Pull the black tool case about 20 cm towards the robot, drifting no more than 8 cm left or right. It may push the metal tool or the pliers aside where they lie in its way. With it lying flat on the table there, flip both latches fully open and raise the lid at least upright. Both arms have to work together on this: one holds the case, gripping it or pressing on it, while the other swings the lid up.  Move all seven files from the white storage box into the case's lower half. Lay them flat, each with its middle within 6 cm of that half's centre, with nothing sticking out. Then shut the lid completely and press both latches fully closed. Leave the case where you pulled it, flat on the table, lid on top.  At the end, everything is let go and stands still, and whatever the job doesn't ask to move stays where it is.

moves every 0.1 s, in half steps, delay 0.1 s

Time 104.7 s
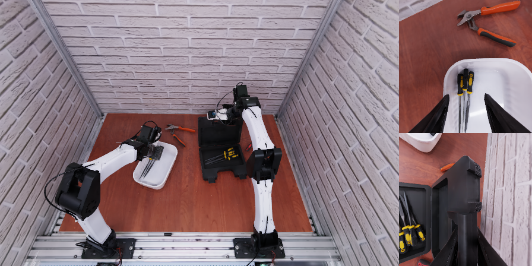C552 R527681411450578536489452587024 L446709381501585553594517471059

L492574512
L491560504498500501500
L490560498496500500500
L488562492493502499500
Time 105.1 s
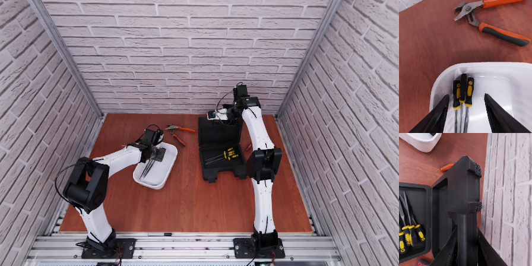C552 R527681411450578536489452587024 L447716384501584554595517472059

L488564488491502500500
L488564477486502502500
L488566468482504503500
L485568461478504505500
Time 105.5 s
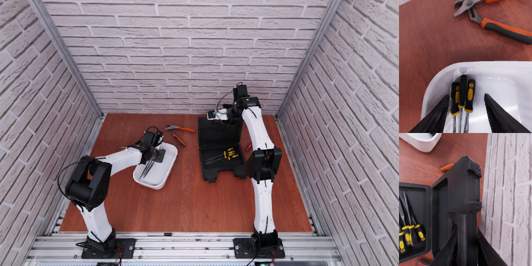C552 R527681411450578536489452587024 L447719384502584554595516473059

L482572453475504507500
L484566459476502506500
L483560461478502505500
L485554465480502504500
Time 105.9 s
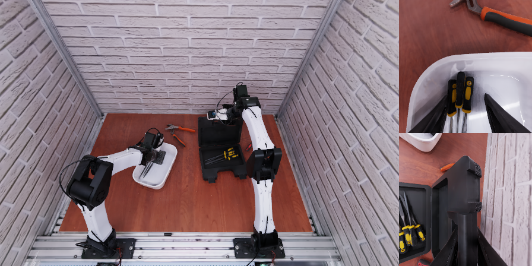C552 R527681411450578536489452587024 L447722383502585552595515472059

L485552465480502504500
L485552465480502504500
L485552465480502504500
L483552466481502506500
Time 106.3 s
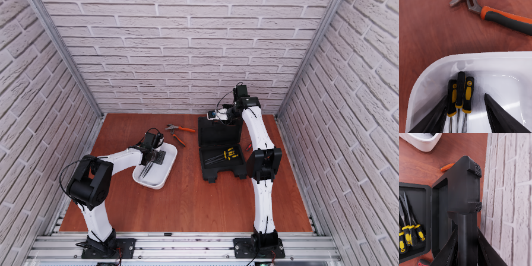C552 R527681411450578536489452587024 L446722383502586552595516472059

L485550465483502505500
L491538469485502505500
L492536471485502506500
L491536469485502506500
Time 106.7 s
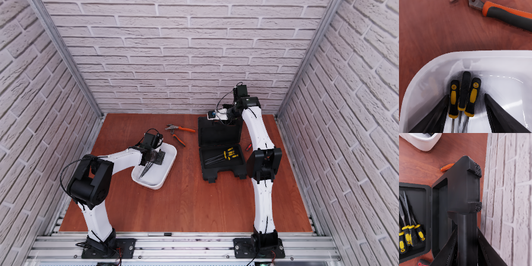C552 R527681411450578536489452587024 L446724383503586551595514472059

L489536470485502506500
L495538467485502505500
L498540466485504505500
L502540464484504503495
L506540463482506499495
L507538460480508498492
